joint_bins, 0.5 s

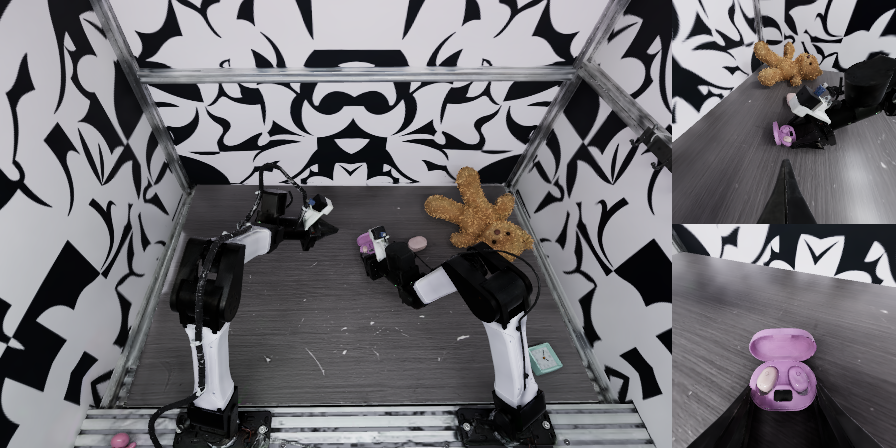R joints 31 126 55 43 5 2, 460 -50 13, 80 37 -48, 42 -91 0, 58. L joints -12 117 75 3 58 34, 453 66 134, 23 -91 -35, -97 -25 3, 0. Camera -115 73 879, 62 -1 -78, -1 -100 1

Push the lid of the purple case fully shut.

128 104 130 104 126 126 139 128 128 128 129 128 127 0
